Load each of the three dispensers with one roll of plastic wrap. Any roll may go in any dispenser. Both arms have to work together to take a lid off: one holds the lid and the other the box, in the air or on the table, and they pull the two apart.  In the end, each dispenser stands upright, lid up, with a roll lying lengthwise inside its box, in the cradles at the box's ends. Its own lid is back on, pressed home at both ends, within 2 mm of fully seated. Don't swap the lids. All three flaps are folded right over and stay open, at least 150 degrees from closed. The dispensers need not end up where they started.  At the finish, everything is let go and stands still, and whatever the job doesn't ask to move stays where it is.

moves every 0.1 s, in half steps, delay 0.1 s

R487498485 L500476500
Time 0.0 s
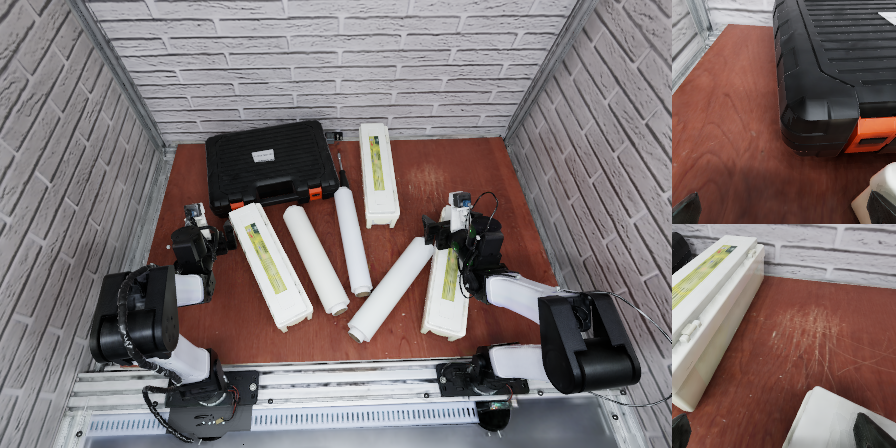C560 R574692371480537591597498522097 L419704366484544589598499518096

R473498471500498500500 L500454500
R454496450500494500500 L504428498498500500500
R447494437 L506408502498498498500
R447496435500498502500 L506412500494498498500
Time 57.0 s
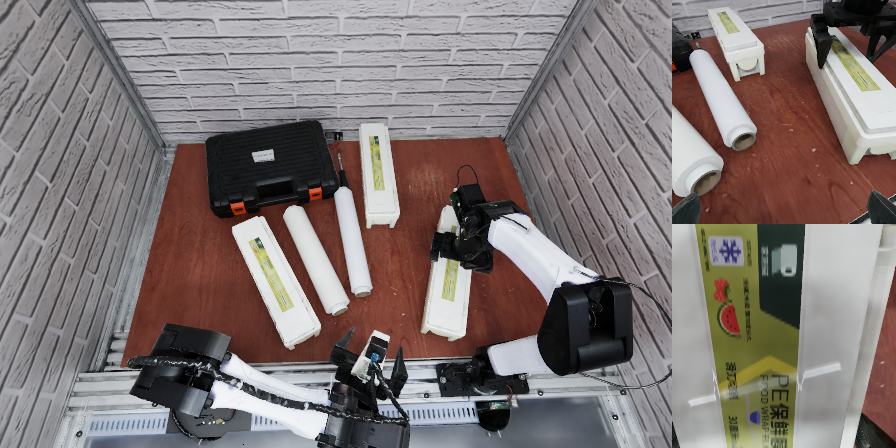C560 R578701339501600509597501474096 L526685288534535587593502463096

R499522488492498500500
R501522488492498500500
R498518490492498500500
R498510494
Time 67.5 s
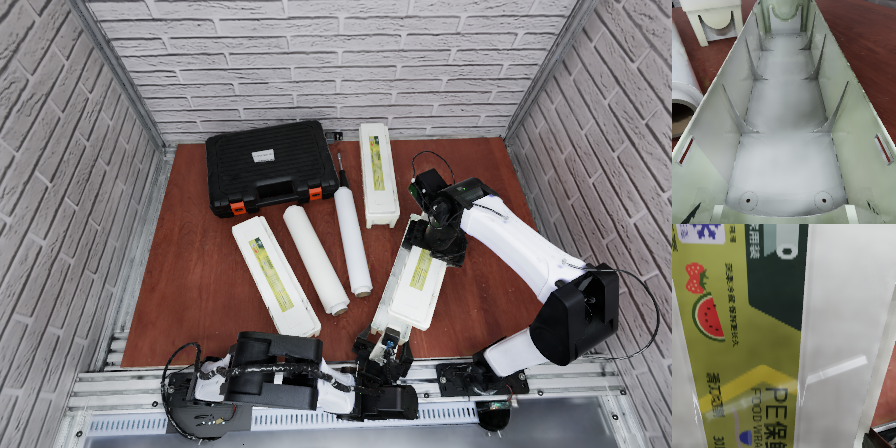C560 R560688337502600506593500464088 L538714300534534588593501464083

hold
hold
hold
hold
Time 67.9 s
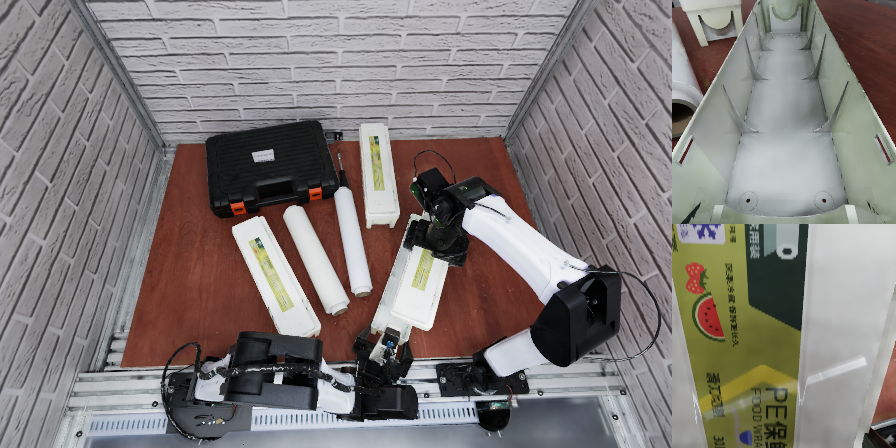C560 R560688337502600505593500464088 L538714300534534588593501464083

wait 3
R518502503 L500502500500500502515
R536502504500498500490 L500502500500500502515
R562500505500494500490 L495498486500500502513
R578500504500490500490 L495474478506496494500
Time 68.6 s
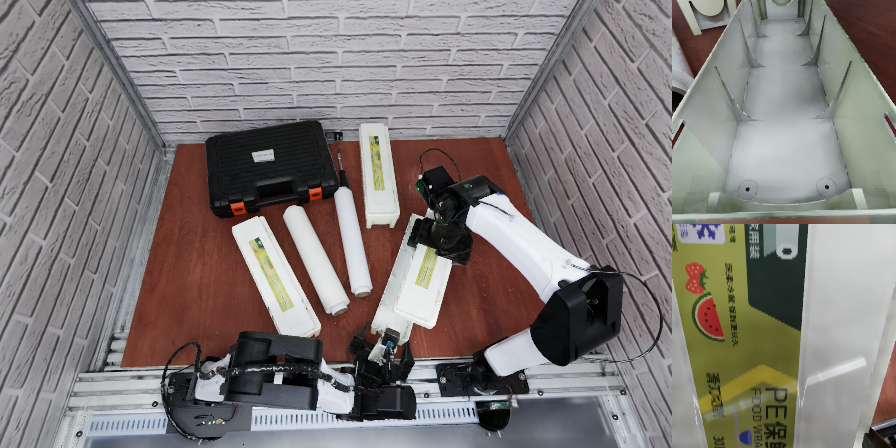C560 R565688338503600505593499463088 L537717299534538586593502462096

R582498502502486500490 L489468469506496496500
R582498500500484502490 L488446465502498500500
R578500500500480502490 L485422471498498502500
R578500502500480502490 L489402477494496500500
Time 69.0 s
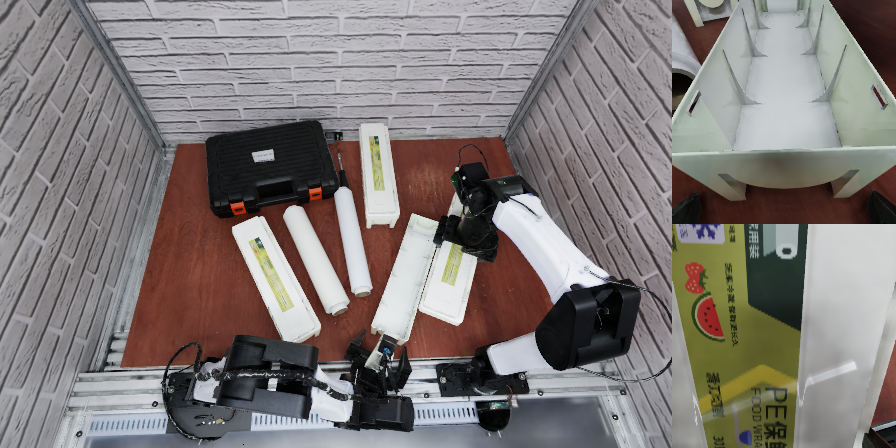C560 R581687340504600506593499464088 L533716294534543584592506460096

R574502500500478504490 L498380498488492495500
R572500500500478504490 L507368514486490493500
R572500502500478504490 L507366528484490495500
R542500502500480504490 L503398528490490494500
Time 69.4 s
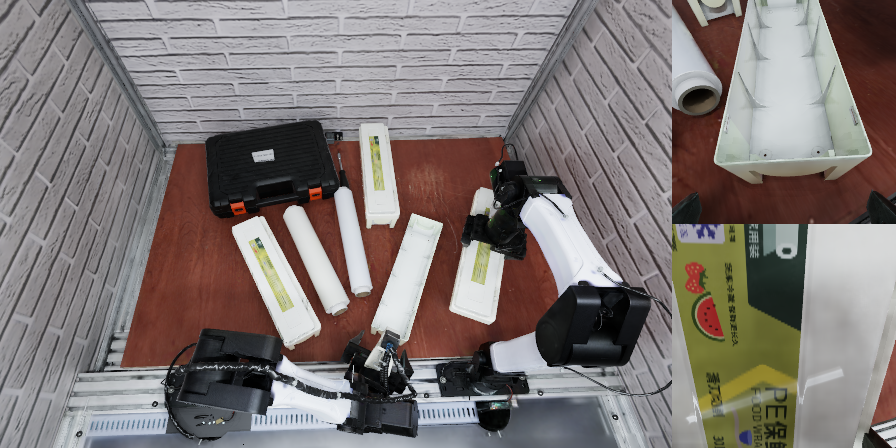C560 R596687340505600505595497468088 L533703292531554578592504461096

R526500507502482506490 L496422550490486496500
R517498511502484506490 L491438568488482495500
R521498513502488506490 L494434586486478491500
R515500513502492506490 L497426596487476485500
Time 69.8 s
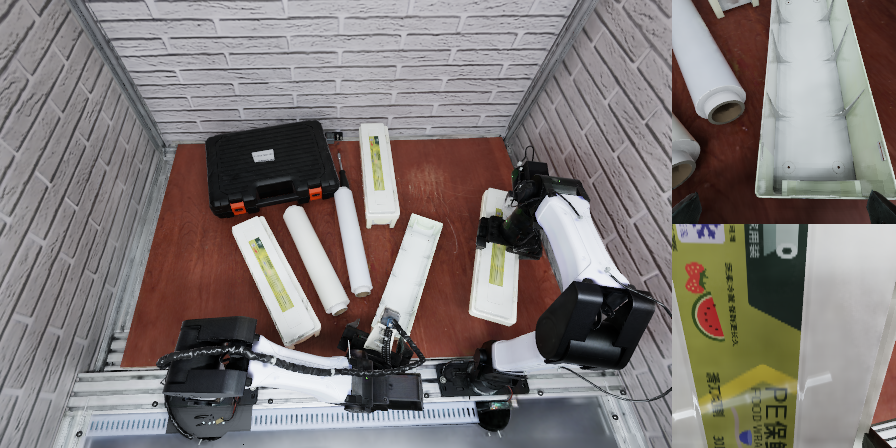C560 R602686340504600505596497473088 L529701301520565573594507468096

R502500510502492506490 L501426594489476483500
R492500508502492506490 L501432594491478486500
R490500509502496506490 L506438574497484486500
R492500510502498506490 L506440576497486488500
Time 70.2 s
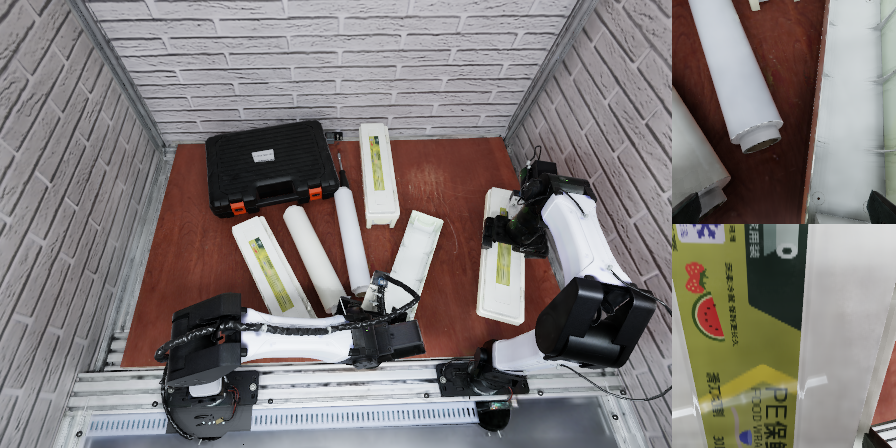C560 R604686340504600505597497475088 L525697314511574566598502481096

R492500510502498506490 L504444584494484490500
R492500508 L505442596492482492500
R494500504 L508450586498484492500
R496500502 L504462584498486496500
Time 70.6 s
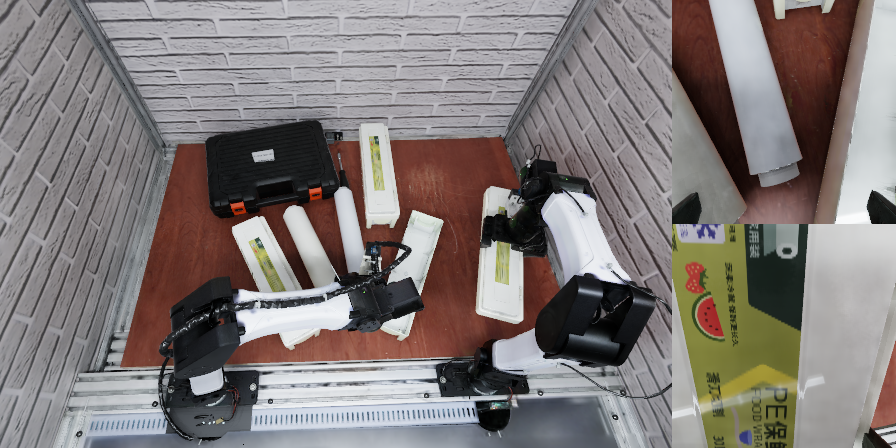C560 R603686341502600505597500476088 L523694326506581559600498492096

L498466586496484500500
L499460600494482498500
L499458592500484496500
L496460588498486498500
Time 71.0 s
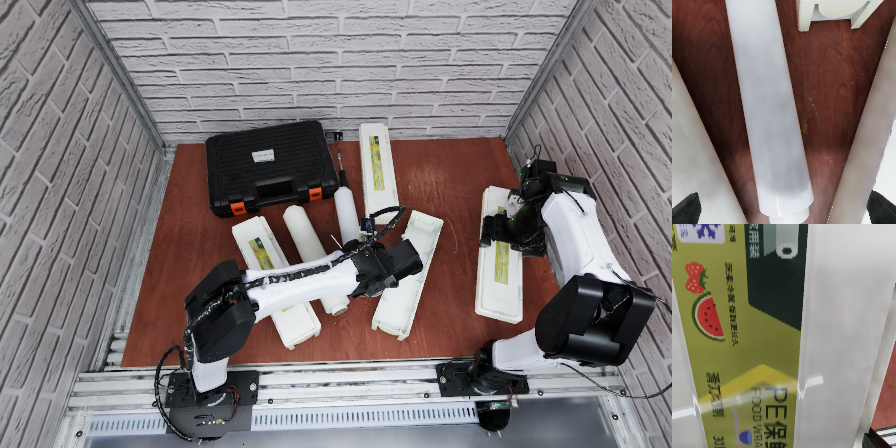C560 R603686341501600506597500476088 L520693337500587550600499502096

L496464580498488500500
L500464584498488500500
L494466580502488500500
L493468570504490502500
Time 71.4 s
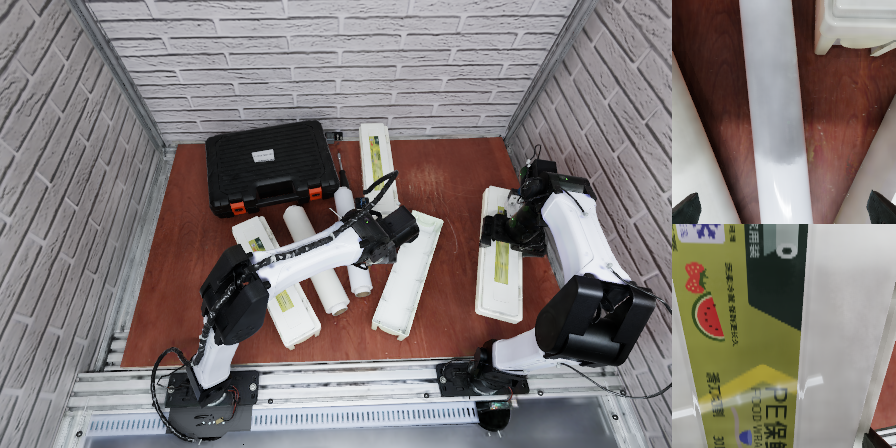C560 R603686341501600506597500476088 L519692345496591541600500509096

L498468550508496500500
L502470546510496500500
L500470548512496501500
L503468556514496501500
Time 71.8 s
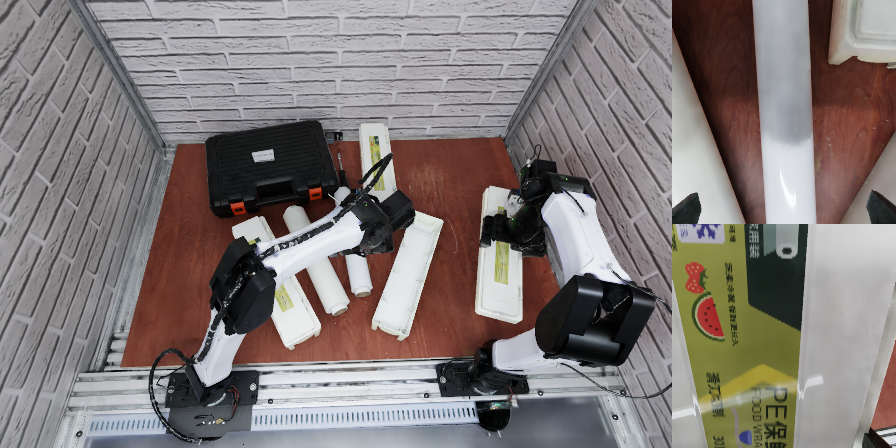C560 R603686341501600506597500476088 L518692348494593535599502512096

L501468556514496499500
L501468554514496501500
L501470552516496501500
L501470554516496501500
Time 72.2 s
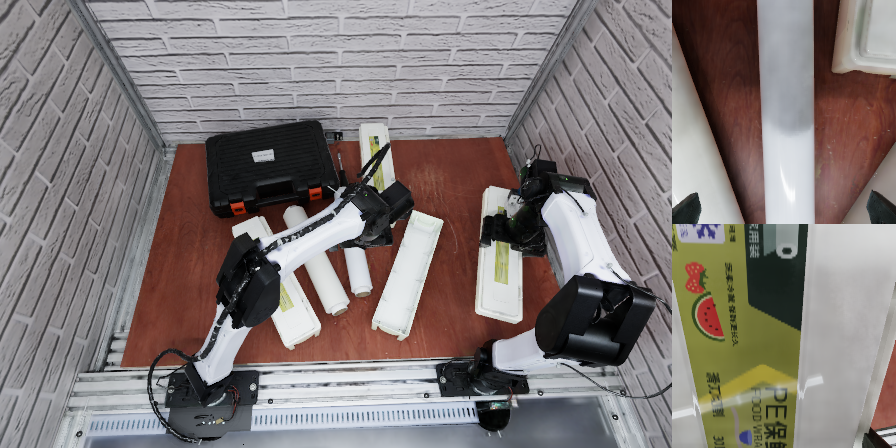C560 R603686341501600506597500476088 L517691351493594532599503515096

L502472546516498501500
L502472544518498499500
L504472540520500499500
L506472538520500499500
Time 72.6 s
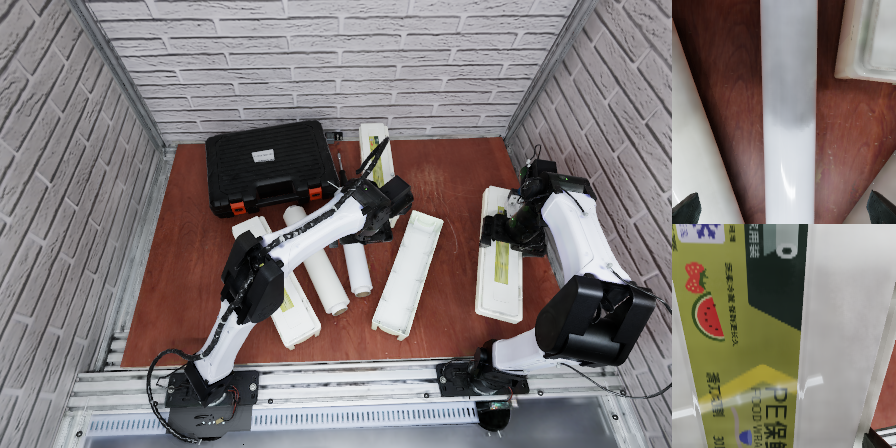C560 R603686341501600506597500476088 L517692352492595530599503516096

L506472538520500499500
L506472540522500499500
L504474538520500499500
L500480532518500501500
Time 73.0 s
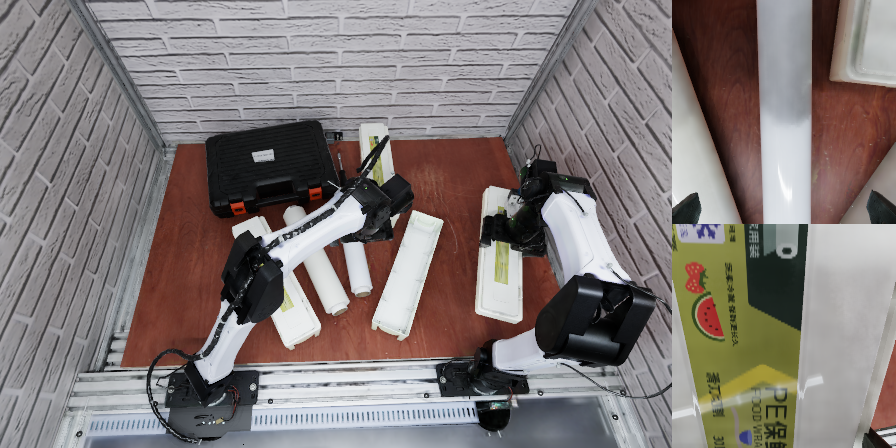C560 R603686341501600506597500476088 L517690354493594533599502515096

L499484524514498501500
L499490516510498502500
L500492508
L500496502
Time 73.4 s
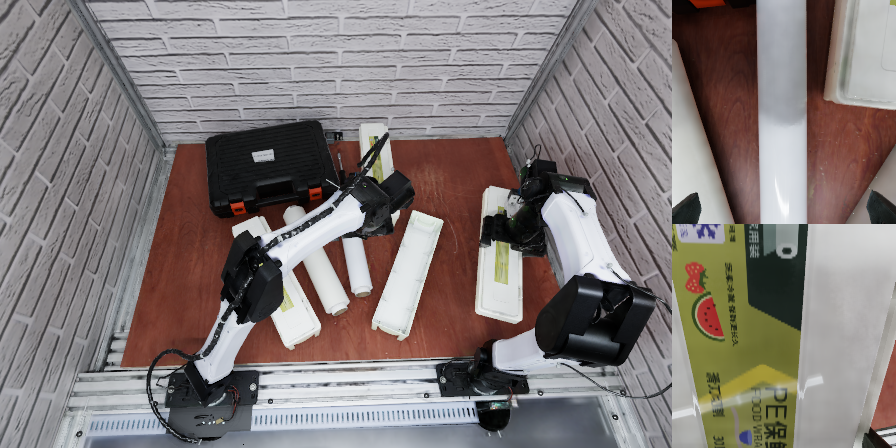C560 R603686341501600506597500476088 L517688357493592539599501516096

L500504498
L500506496
L500506496
L500506494
L500504494
L500504496
L498504496
L498504496
L498504496
L496524504
L494544510
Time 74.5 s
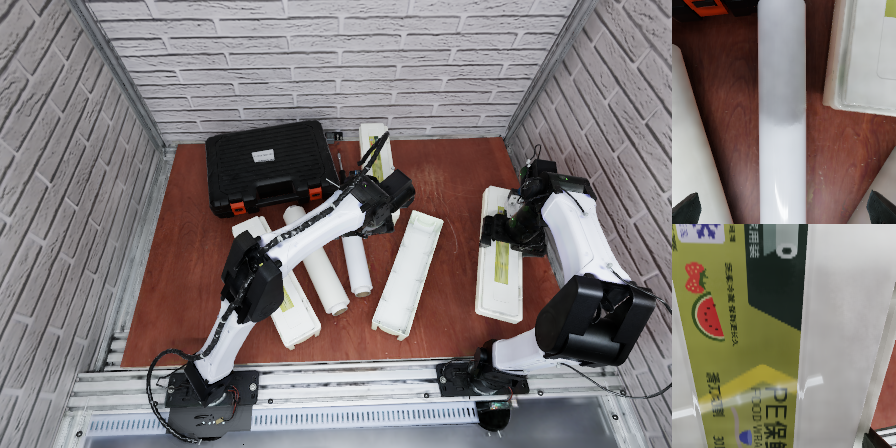C560 R603686341501600506597500476088 L517688358492591540599502516096

L493568516498502500473
L493576526500502496473
L496574532502502494485
L505556528502502492500
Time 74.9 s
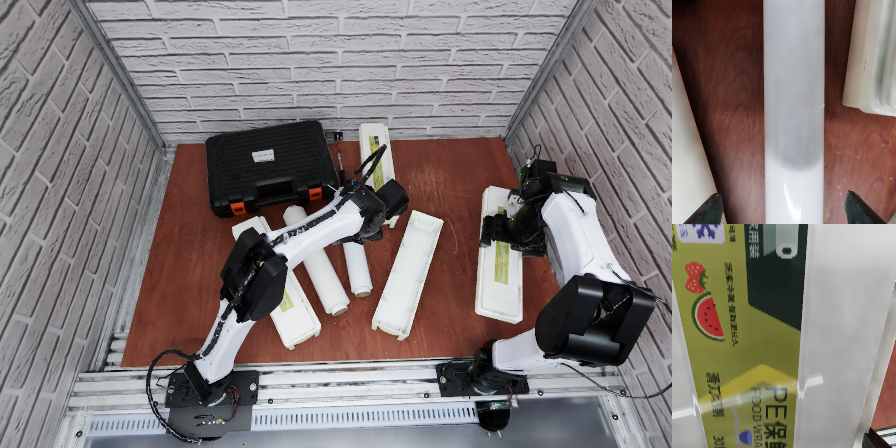C560 R603686341501600506597500476088 L514700359489592537598505517070

L511546523504504492500
L513540517502504492500
L509540510502504494500
L507536510500502494500
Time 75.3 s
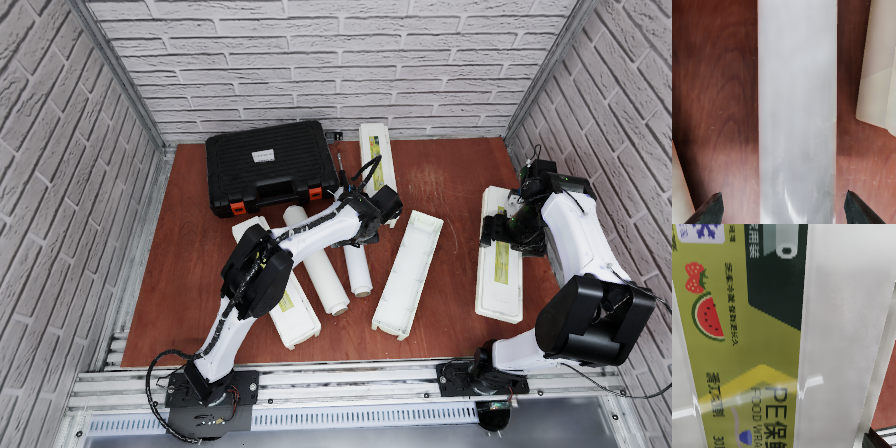C560 R603686341501600506597500476088 L514707361490592539599504516070

L506532508
L506526508
L504518506
L504518502
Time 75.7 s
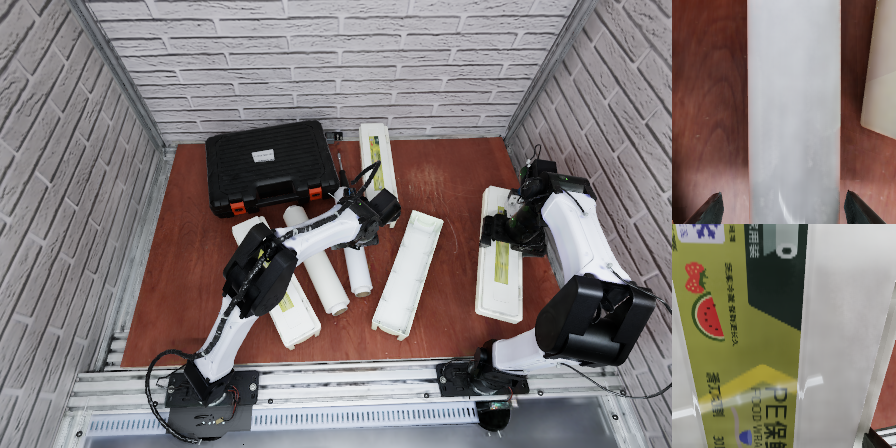C560 R603686341501600506597500476088 L514711362491591539599503516070

L502522502
L502526500
L502526500
L502520500
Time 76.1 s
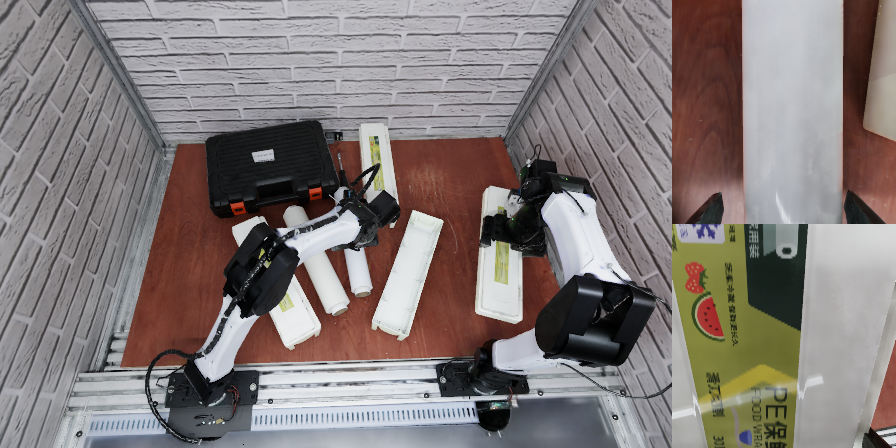C560 R603686341501600506597500476088 L514713362491591539599503516070

L502512500
L502508500
L500506500
L500504500
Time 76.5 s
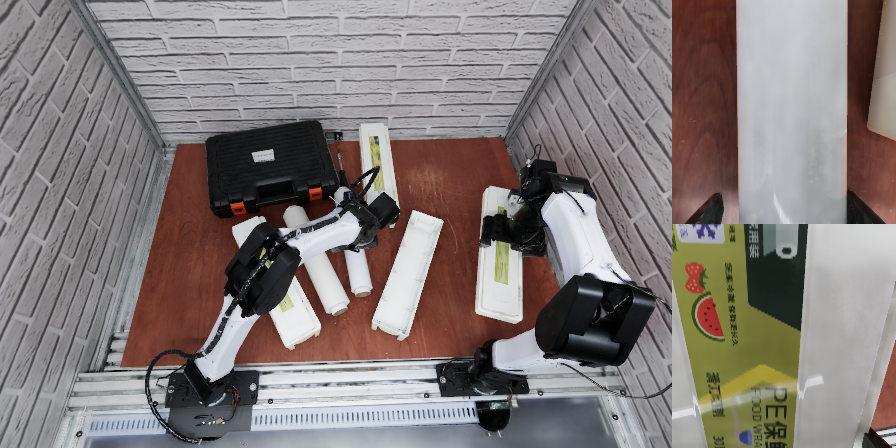C560 R603686341501600506597500476088 L515714362492592539599502516070

hold
hold
hold
hold
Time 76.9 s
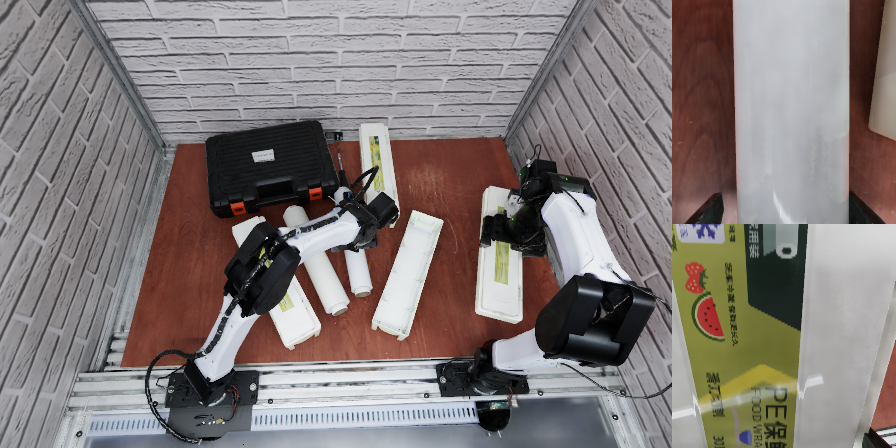C560 R603686341501600506597500476088 L515715362493592539599501516070

hold
L500498500500500500460
L500498500500500500460
L496500500500500502460
